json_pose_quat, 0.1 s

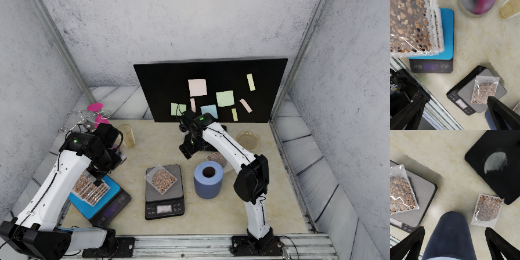R 354 -50 190, 20 13 -97, 60 -80 2, 86. L 222 285 241, 18 15 -97, 83 -56 7, 87. Camera -132 -55 882, 66 0 -75, -1 -100 -1
{"right": {"position": [0.354, -0.050, 0.190], "rotation": [0.031, -0.942, -0.313, -0.117], "gripper": 0.086}, "left": {"position": [0.222, 0.285, 0.241], "rotation": [0.024, -0.875, -0.468, -0.118], "gripper": 0.087}}

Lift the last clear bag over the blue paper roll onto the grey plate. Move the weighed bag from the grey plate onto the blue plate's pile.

{"right": {"position": [0.388, -0.124, 0.203], "rotation": [0.040, -0.944, -0.295, -0.141], "gripper": 0.087}, "left": {"position": [0.240, 0.214, 0.221], "rotation": [0.035, -0.869, -0.482, -0.102]}}
